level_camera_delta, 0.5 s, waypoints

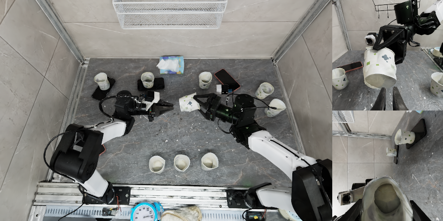R 116 646 335, -82 21 53, 20 98 -7, 57. L 4 645 312, 100 0 3, 3 0 -100, 11. Camera 842, -2 91 42, 100 2 0

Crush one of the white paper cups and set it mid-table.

R501485492506498503495 L501507504497499500499
